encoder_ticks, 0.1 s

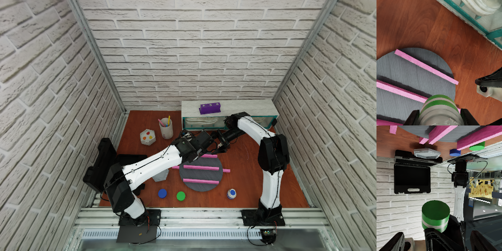R joints 17 119 99 -89 -68 66, 297 -51 185, -38 86 -35, -90 -42 -5, 68. L joints -54 91 82 -51 -20 -79, 272 19 195, 54 -18 -82, 37 -83 43, 44. Camera -117 65 879, 63 0 -78, 0 -100 0
2236,3403,3176,1035,1273,2796,68,1432,3083,2978,1468,1816,1149,44

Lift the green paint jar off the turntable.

2250,3422,3173,1032,1211,2823,68,1432,3085,2979,1469,1816,1151,33
